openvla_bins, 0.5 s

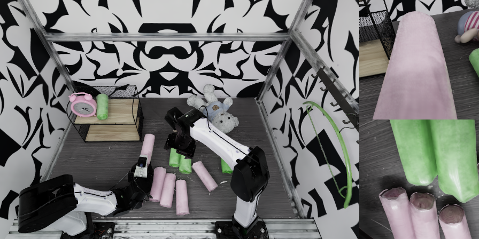R -9 145 835, -20 59 78, 94 34 -2, 70. L -155 191 862, 6 -62 78, 98 17 6, 36. Camera 899, 2 -62 -79

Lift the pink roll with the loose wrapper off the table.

97 161 115 126 130 106 205 87 130 131 128 117 84 0
